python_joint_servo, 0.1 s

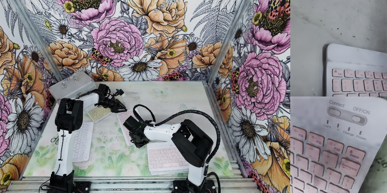R joints 51 103 61 -28 4 106, 248 -17 28, 27 20 -94, -78 -53 -33, 40. L joints -11 138 101 -33 54 36, 466 69 33, 1 -83 -56, -85 -30 43, 40. Camera -147 -66 877, 65 0 -76, -1 -100 0
right.servo_j([0.896, 1.800, 1.061, -0.493, 0.076, 1.852])
right.gripper.move(0.040)
left.servo_j([-0.199, 2.414, 1.767, -0.584, 0.946, 0.628])
left.gripper.move(0.040)

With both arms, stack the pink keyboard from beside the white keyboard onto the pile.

right.servo_j([0.892, 1.812, 1.031, -0.470, 0.077, 1.856])
left.servo_j([-0.204, 2.427, 1.743, -0.556, 0.941, 0.622])
